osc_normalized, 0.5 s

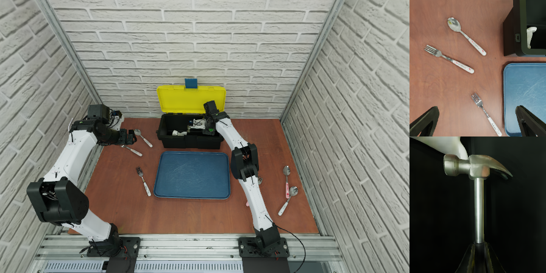R 584 -64 92, 49 28 -83, 87 -9 49, 14. L 397 307 217, 47 -12 -88, -3 -99 12, 90. Camera -121 -58 895, 62 -1 -78, 0 -100 1

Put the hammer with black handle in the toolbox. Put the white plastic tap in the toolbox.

[0.000, -0.004, 0.001, 0.000, 0.000, 0.000, 1.00, 0.000, 0.000, 0.000, 0.000, 0.000, 0.000, -1.00]
